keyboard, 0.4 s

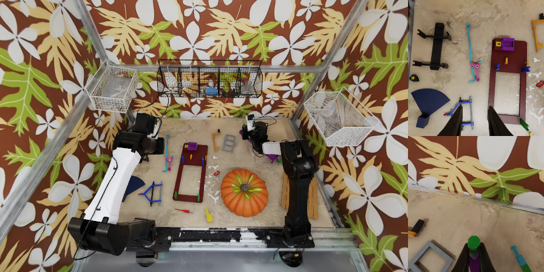R 252 792 704, -25 40 88, 96 1 26, 11. L -206 611 427, 0 86 52, 100 0 0, 30. Camera 881, 0 78 63, 100 0 0

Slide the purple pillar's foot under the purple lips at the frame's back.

R> a2 r8 e6 x11
